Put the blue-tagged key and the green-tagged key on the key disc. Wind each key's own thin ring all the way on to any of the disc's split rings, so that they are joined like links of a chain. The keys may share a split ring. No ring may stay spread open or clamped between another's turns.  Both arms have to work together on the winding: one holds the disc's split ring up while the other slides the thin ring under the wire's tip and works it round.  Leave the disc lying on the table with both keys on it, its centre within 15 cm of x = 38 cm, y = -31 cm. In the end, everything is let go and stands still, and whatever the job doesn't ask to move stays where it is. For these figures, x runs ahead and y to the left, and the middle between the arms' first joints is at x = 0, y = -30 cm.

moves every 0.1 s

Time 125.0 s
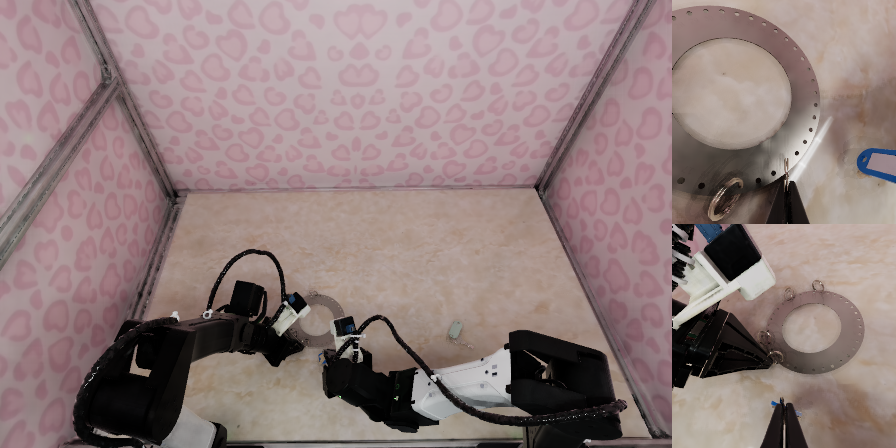C550 R493705330449554567586529542002 L477723339562577514560465428002

R502504500502503501498 L503497502
R502504500502503501498 L503498502
R502504500 L502499500
R502503500
L500501498
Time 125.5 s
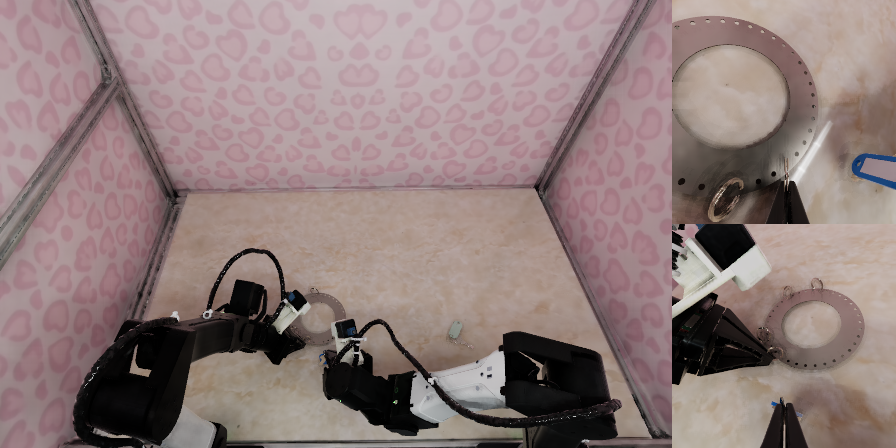C550 R493706330450553569587529540002 L478722340563576516560465428002

L500502498
L499502498
L499502497
L499502497
L499502497
L499502498
L500501498
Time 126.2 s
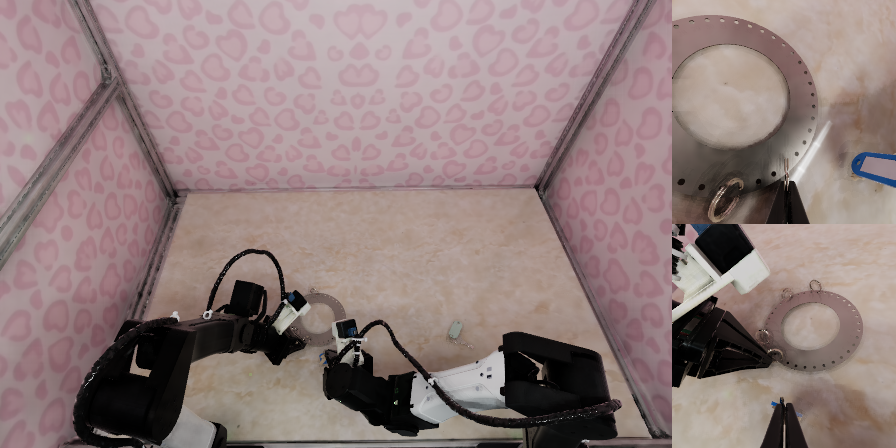C550 R493706330450552569587530540002 L478722340564576516560464428002

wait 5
R498503502
R495506504
R489506510
R483503516
R480504518
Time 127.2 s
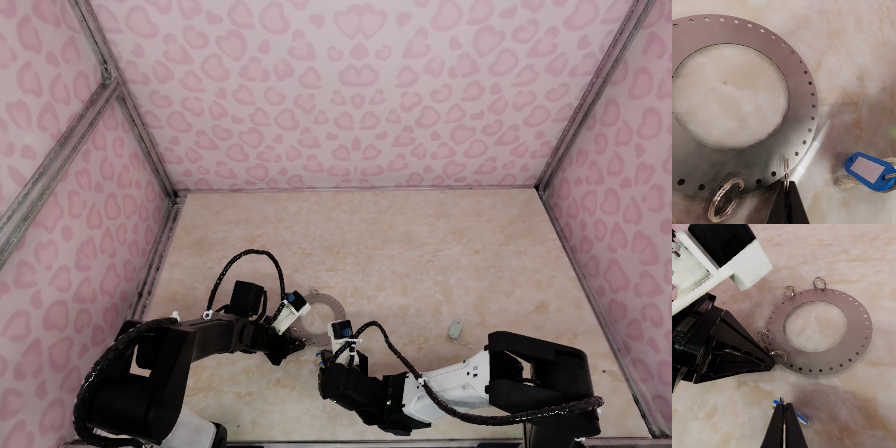C550 R490708332451552570587530539002 L478722340563576516560464428002

R482506518
R486502514
R486499512
R486497511
R486498512
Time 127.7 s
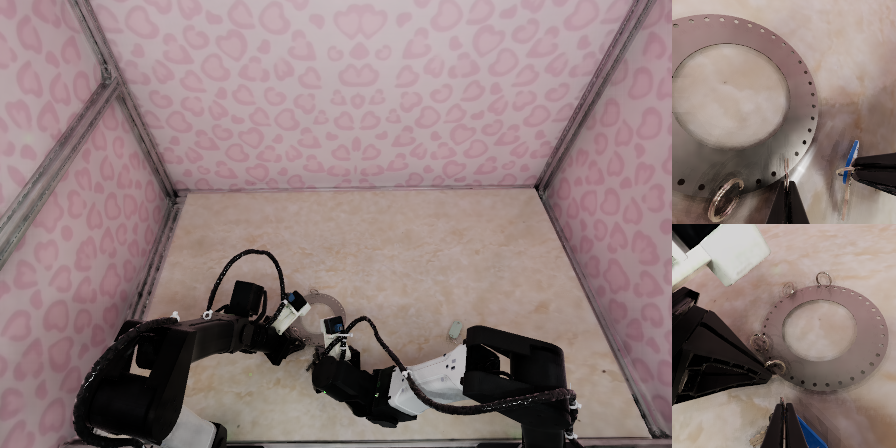C550 R488713335452554569588528539002 L478722340563576516560464428002

R487496511
R487496510
R487496510500498503498
R487497510500498503498
R488497510
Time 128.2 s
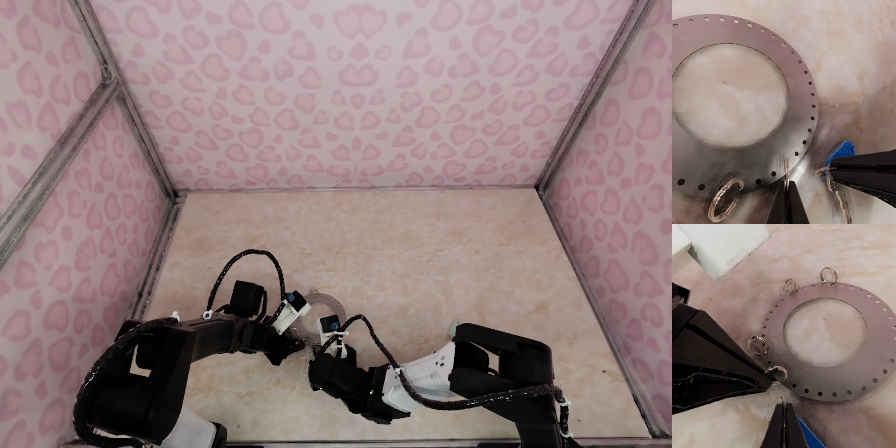C550 R486715337452555569588528539002 L478722339563576516560464428002

R489494508
R490492507
R491491507
R492491507
R492491507
R492491507
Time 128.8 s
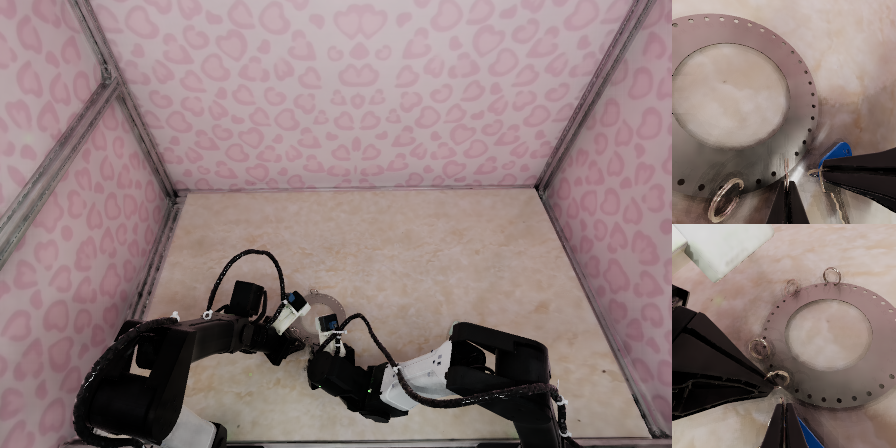C550 R485715338451554568587529540002 L478722339563576515560464429002

R493492506
R496496503
hold
hold
hold
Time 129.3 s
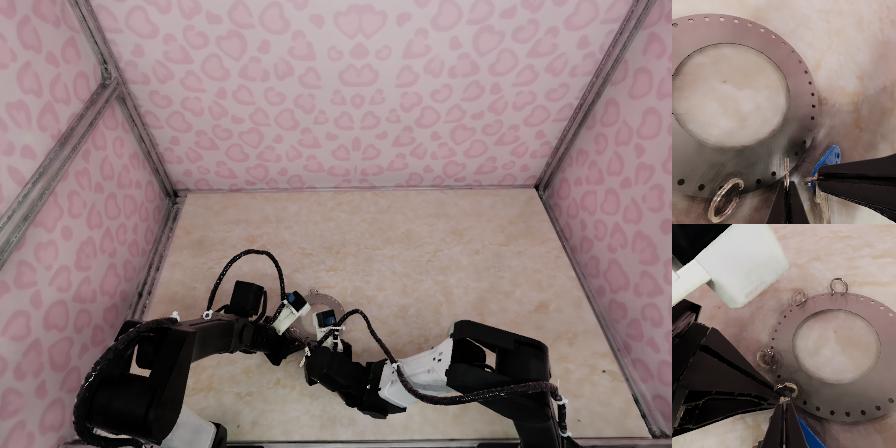C550 R483714339449553568586530541002 L478722339563576515560464429002

hold
R500501502
R500500503
R499500505
R498499506
R498499504
R499499502
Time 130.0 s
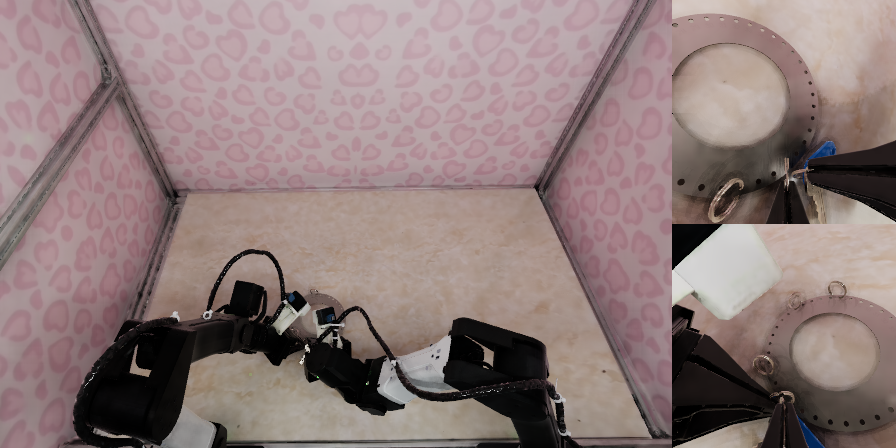C550 R483714341450553568587530540002 L478722339563576515560464429002

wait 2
R498499501
R498499502
R497499503
R498499503
R498500502
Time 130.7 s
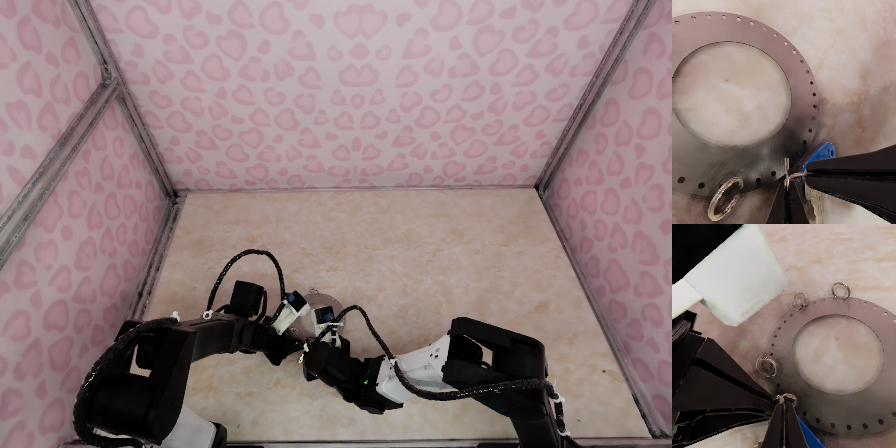C550 R482714341449553568586530541002 L478722340563576516561465429002

hold
hold
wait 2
R501500502
R502501502
R502501503
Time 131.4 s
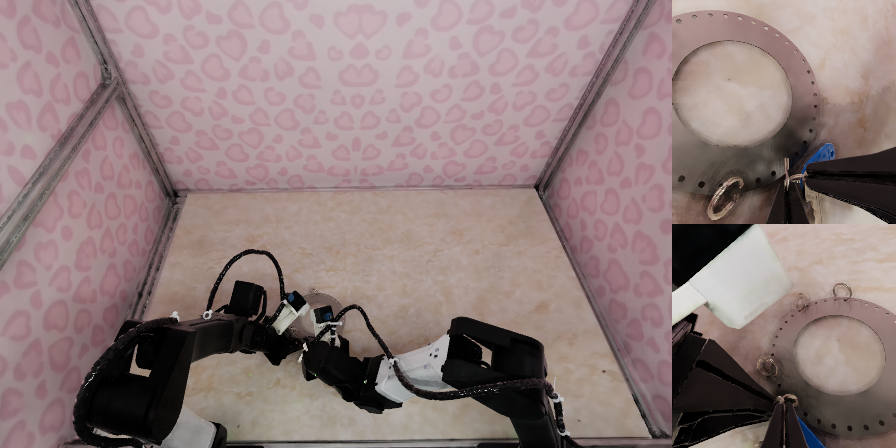C550 R482714341449553568586530541002 L477722340562577516561465429002

R503501503
R503502504
R503502504
R503502503
R503501503
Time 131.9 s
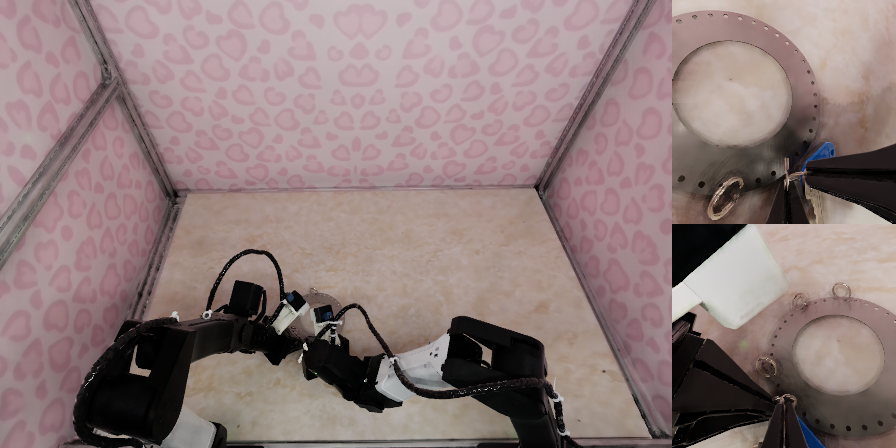C550 R482714342449553567586530541002 L477722340562576516561465429002

R503501503
R503502503
R503502503
R503502503
R503502502
R503502502 L501500498
R503502501 L501500498
R503502501 L501500498
R503502501 L501500498
R503502501 L501500498
R503502501 L501500498
R504502501 L501500498
R505502501 L501500498
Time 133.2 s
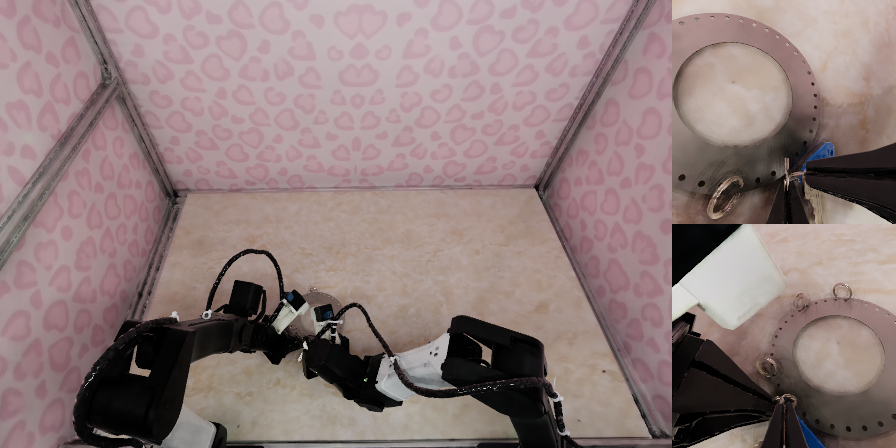C550 R482713342449553568586531541002 L477722340562576517561465429002

R505502501 L501500498
R506502502 L501500498
R506502502
R506502501
R506502501
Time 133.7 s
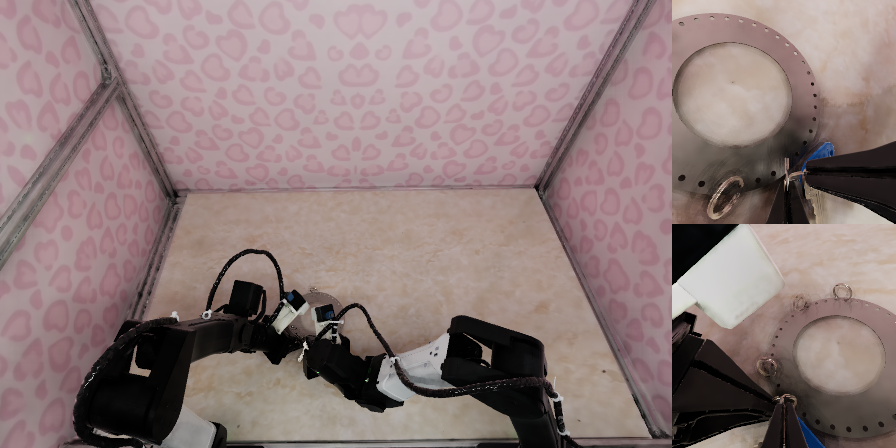C550 R482713342448552568585532542002 L477722340563576517561465429002

R506502502
R505502501500501497498
R505502502500501497498
R506502502500501497498
R505502502500501497498
R506502502500501497498
R507502502500501497498
R508502503500501497498
R509502503500501497498
R509502503500501497498
R508502503500502497498
R508502503500502497498
